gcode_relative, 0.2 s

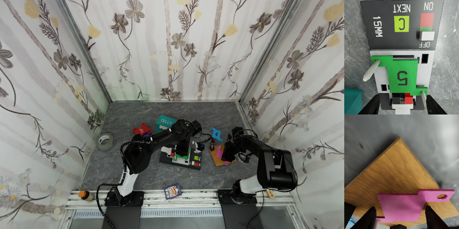R 242 -299 27, 11 18 -98, -88 48 -1, 67. L 237 -18 113, 0 -2 -100, -98 22 0, 65. Camera -130 52 908, 63 -1 -78, -2 -100 0

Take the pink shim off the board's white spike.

T1 G91 G1 X0.5 Y-0.4 Z0.6 A0.0 B0.0 C0.0 S61.9
T2 G91 G1 X0.0 Y0.0 Z0.0 A0.0 B0.0 C0.0 S64.3
